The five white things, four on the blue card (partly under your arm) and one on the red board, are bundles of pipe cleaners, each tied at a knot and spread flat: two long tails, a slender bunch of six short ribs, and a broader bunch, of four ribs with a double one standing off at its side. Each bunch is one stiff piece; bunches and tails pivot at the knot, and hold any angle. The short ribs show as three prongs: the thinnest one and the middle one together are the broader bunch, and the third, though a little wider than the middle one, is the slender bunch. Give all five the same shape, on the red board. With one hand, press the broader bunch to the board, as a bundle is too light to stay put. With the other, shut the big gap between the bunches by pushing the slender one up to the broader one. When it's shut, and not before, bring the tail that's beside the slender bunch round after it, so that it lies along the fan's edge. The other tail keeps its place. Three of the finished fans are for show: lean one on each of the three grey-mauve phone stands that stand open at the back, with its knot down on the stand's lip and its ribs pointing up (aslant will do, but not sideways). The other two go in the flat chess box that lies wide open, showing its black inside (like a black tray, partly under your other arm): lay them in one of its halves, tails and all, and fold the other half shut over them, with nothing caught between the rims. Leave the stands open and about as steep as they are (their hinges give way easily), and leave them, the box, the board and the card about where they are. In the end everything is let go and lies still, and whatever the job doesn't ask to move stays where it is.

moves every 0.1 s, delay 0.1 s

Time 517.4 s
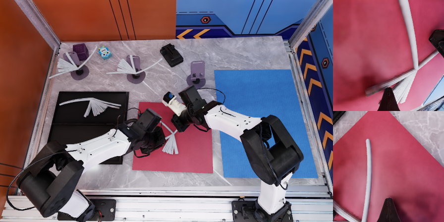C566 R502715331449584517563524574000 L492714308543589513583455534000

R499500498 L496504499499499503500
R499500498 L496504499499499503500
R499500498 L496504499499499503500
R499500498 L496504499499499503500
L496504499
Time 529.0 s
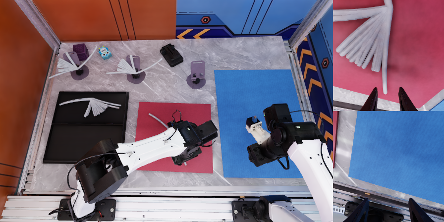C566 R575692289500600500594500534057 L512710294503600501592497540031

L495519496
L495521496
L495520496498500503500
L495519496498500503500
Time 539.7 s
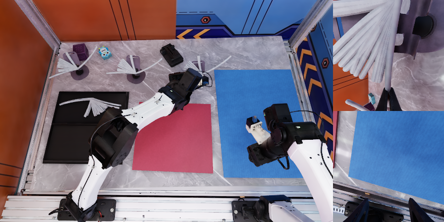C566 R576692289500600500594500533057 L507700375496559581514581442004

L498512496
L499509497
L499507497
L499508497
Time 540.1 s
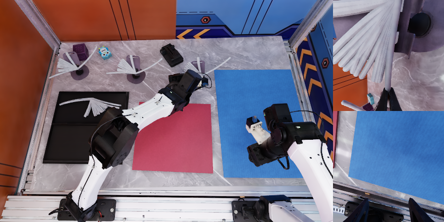C566 R576692289500600500594500533057 L507701375496559581514581442004

L498507497
L498503499
L498503499
L498502499
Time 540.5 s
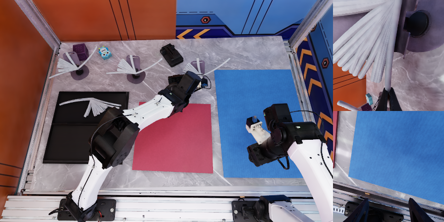C566 R576692289500600500594500533057 L507703375496558581515581443004

L499502499
L499501499
hold
hold
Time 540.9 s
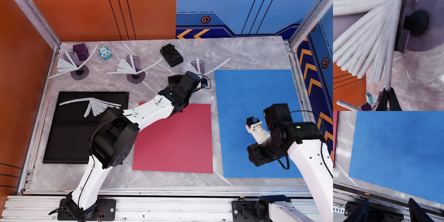C566 R576692289500600500594500533057 L506703375495558581515581443004

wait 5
L499501499500500501539
L499501500500500501539
L500501500500500500526
hold
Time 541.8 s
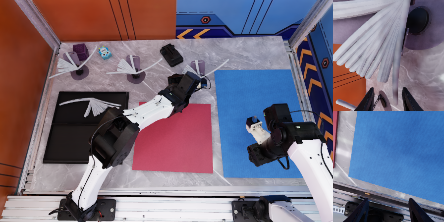C566 R576692289500600500594500533057 L506703374494558581515581443041

hold
L501498500
R490500502504496502500 L501493493
R481500504507491503500 L502488485
R471500505511486505500 L503478473
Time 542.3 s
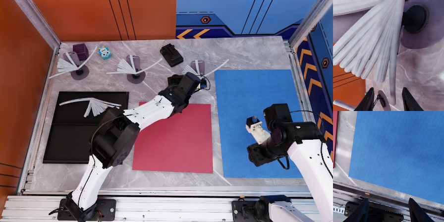C566 R575692289500600501594500535057 L505705374494559580514580442041

R463502505513483507500 L507462466502500498500
R471503503510487506500 L508453475505500496500
R469503506510487507500 L503451476502500494500
R465502508512485508500 L492461472497500495500
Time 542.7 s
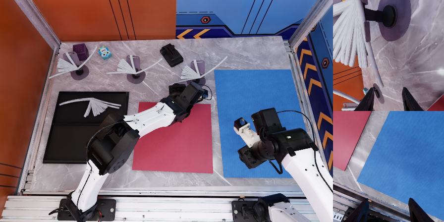C566 R567692291496599511587498549058 L507704363494562579510579439041

R462502507513483509500 L476474468493500497500
R464501507513484509500 L469480469492501497500
R467501508512486508500 L466482472492502496500
R475501507509489507500 L477482483495502495500
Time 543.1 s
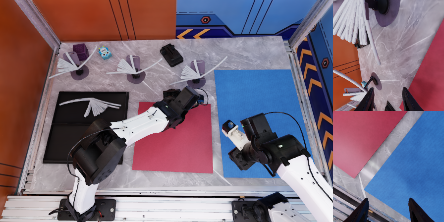C566 R557692292488597521579497562057 L499700353493567574510574434041

R475501506509489507500 L476482486495502495500
R474500506510488507500 L475482484494503495500
R469500505511485507500 L467484478492503496500
R475499505509488506500 L476482484494503496500
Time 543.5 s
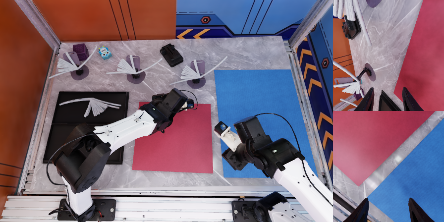C566 R551693294482595526572495569057 L489700347493573568510569428041

R475499506509488506500 L476483484494504496500
R473499506510487507500 L475486481493505497500
R469500505511485507500 L466490475491505498500
R474500504509488507500 L475487482493505498500
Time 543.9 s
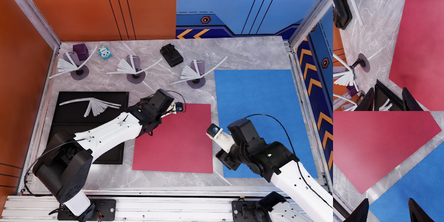C566 R545693295475592531565492576058 L479699342494578562511563423041

R474498505510488507500 L476486482494505497500
R472498506511487507500 L475488480493506497500
R468498506512484507500 L467491474490506498500
R473498505509487507500 L475490480493505498500
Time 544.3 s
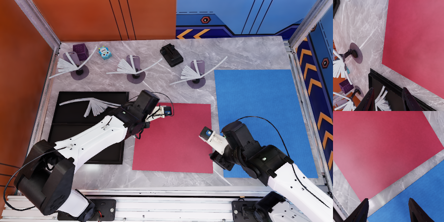C566 R537693297467588536555487582057 L467699336494583555510555417041

R473498506509487507500 L477490480493505497500
R471499505510486507500 L475492476491506497500
R467500504511484507500 L467493472490506498500
R473499503509487506500 L475491478492505498500
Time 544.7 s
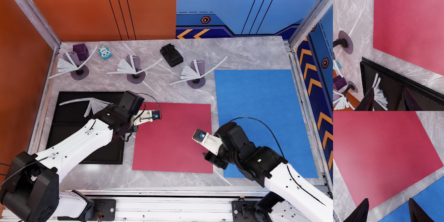C566 R532693298461584538548483586057 L459698331495587549510549413041

R472498504510487507500 L477492477492507498500
R470497504511486508500 L476494475491507498500
R467498503512484508500 L467495471489507498500
R472497502510487507500 L476494476492506497500
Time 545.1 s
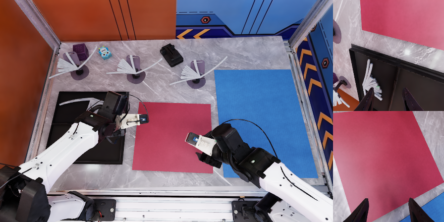C566 R526694300454580539539478589058 L448697325495591541509542410041

R472495504510486507500 L478494475492507497500
R470495504511485508500 L477496473491508497500
R467496503512484508500 L470495469489507497500
R472496501510486507500 L478495475492507497500
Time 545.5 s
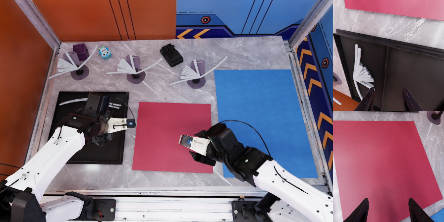C566 R519694302447575540530473591058 L438697320495594534508534406041

R471494501511486508500 L480495473491508497500
R470493502511485508500 L478496471490509497500
R466495501512484508500 L470496468489508497500
R472495499510486507500 L480495474492507497500
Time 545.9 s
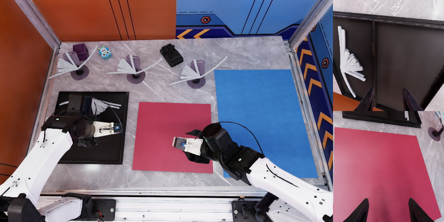C566 R513695303440570539521466592058 L427697314495597525507525404041

R472493500511486508500 L483496472492509496500
R470491500512485509500 L481497471491509496500
R467493500512483509500 L474498467490508496500
R472493498510486508500 L482498473492507496500
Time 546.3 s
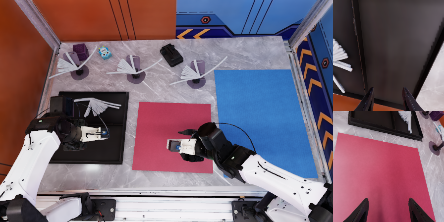C566 R506695304434565537512460591058 L417697307495598517506517402041

R471490500512485509500 L489503470492509495500
R467486501513484510500 L491509467491509495500
R464487501514482510500 L488514463490508495500
R457485502516479511500 L491514465490507496484
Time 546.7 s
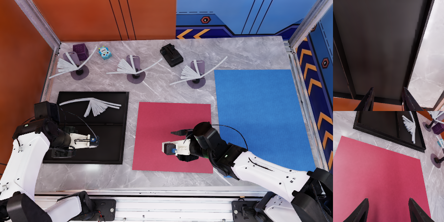C566 R500697305428561534503455589058 L409700300496600507504508400041

R452481503519477513500 L495513470492507496484
R448480503520475514500 L500508479494507497491
R448480502521474514500 L502503487497506497500
R448480501521473514500 L503499494499505498500
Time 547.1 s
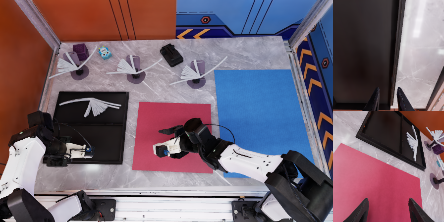C566 R489698308420553526490444583058 L405705292497600500501500400026

R449480500521473514500 L504498495499503498500
R450484497521473514500 L504498495499502497500
R453488494521473513500 L504498495499502497500
R466490491516479511500 L504498495499501497500
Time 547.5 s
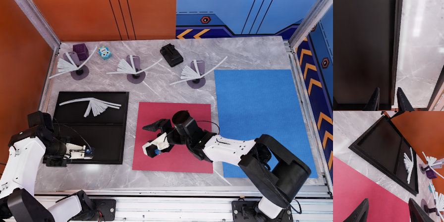C566 R473697311410542513477429566058 L405705292497600500499500400026

R471493490512484509500 L505498496
R474496489509488508500 L505498497
R473499491507490507500 L504498498
R476501491506491506500 L502498500
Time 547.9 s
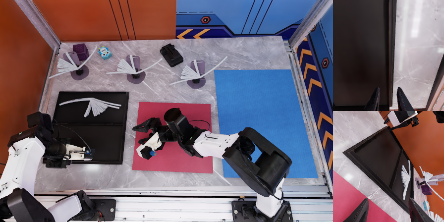C566 R467698311407537507474423558058 L406705291499600498498498400026

R484498492505493505500
R486497493504495505500
R487497492503496504500
R486500492503496504500
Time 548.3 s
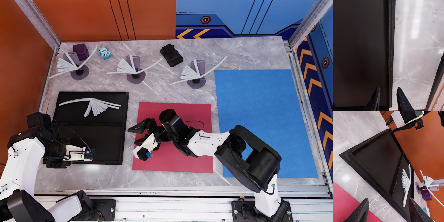C566 R463699311407536505473421556058 L406704290500600499498499400026

R487501492502496504500
R488502494502497504500
R488501494502498503500
R489499494502498503500
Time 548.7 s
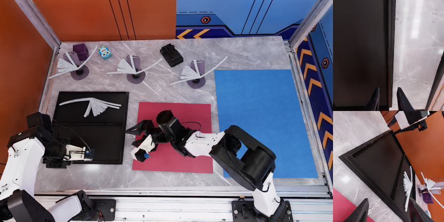C566 R461701310406535504472421555058 L406704290500600499498499400026

R491497495502498503500
R493497497502498503500
R495497497502499503500
R495498497502499503500
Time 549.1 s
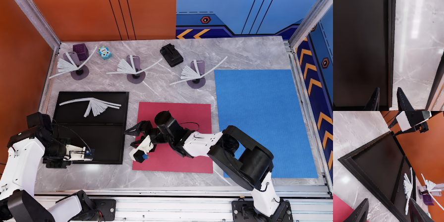C566 R459701309406535503472421554058 L406704290500600499498499400026

R495498497502499503500
R496498497501499502500
R497499497
R498498499
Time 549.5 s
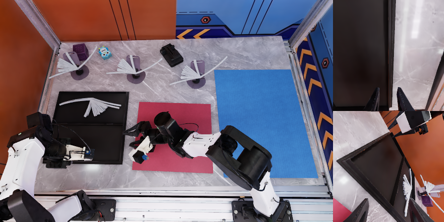C566 R458701309406533503473420553058 L406704290500600499498499400026

hold
hold
hold
hold
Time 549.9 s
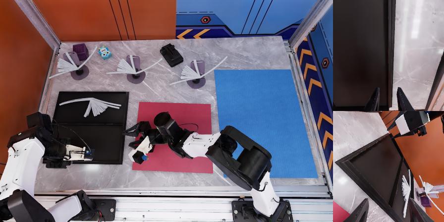C566 R458701309405533503474419553058 L406704290500600499498499400026

L499507500
L499513500
L500514499
L501517498
L501517499
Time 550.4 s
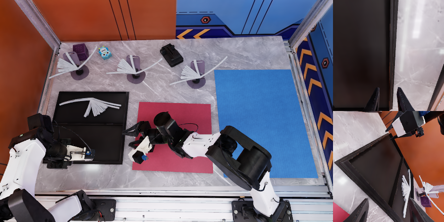C566 R458701309405532503474419553058 L406706291499600500499500400026

L501517498
L501516497
L501515498
L501513498
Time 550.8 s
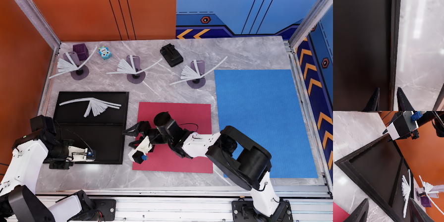C566 R458701309405532503474419553058 L406710291499600501499501400026

L501514497
L501514497
L501513496
L501510496
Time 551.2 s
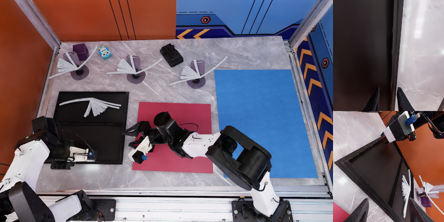C566 R458701309405532503474419553058 L406712291499600501499501400026

L501508496
L501507496
L502507495
L502506496
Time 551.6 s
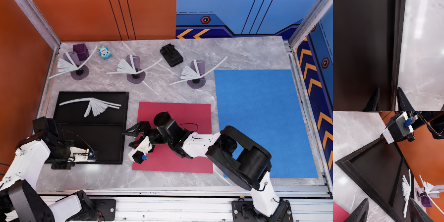C566 R458701309406533503474419553058 L406713291499600501499501400026

L501503497
hold
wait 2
L500500499500501501495
L500500500500501501495
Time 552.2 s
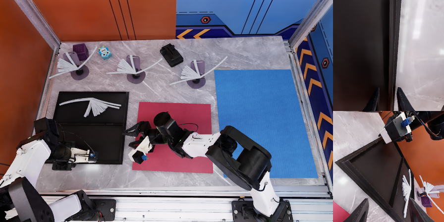C566 R458701309406533503473419553058 L406714290500600499498499400025

L500500500500501501493
L499499501500500501493
L499499501500500501493
L499499501500500500493
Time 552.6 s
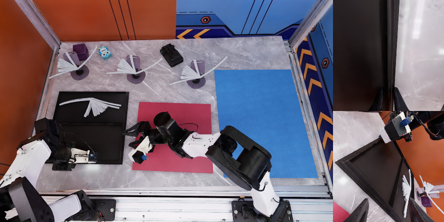C566 R458701309406533503473419553058 L406715290499600499498499400015

L500499501500500500494
L500499501500500500495
L500499501500500500495
L499499501500500500495
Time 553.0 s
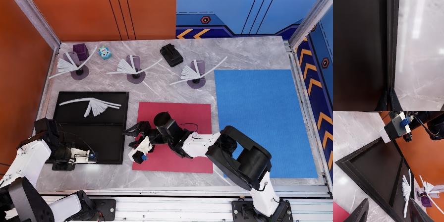C566 R458701309406533503473419553058 L406715290499600499498499400004

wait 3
L500499501500500500506
hold
L500493501496500500500
L500487500492500500500
L500482501488500500500
